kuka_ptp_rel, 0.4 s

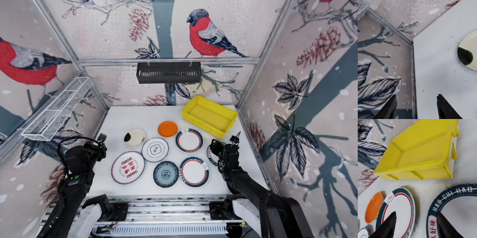R joints 4 64 13 27 2 42, 323 -282 114, 90 6 -42, -24 -76 -61, 56. L joints 17 43 20 2 2 45, 293 387 186, 89 25 -37, -6 -75 -66, 54. Camera -52 -56 795, 64 0 -77, -1 -100 -1

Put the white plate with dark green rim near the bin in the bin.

R: PTP_REL {A1 0.58, A2 1.09, A3 3.71, A4 -8.97, A5 -8.42, A6 11.35}
R: GRIP(41.4)
L: PTP_REL {A1 7.12, A2 -2.28, A3 7.83, A4 -14.73, A5 2.64, A6 19.30}
L: GRIP(40.4)
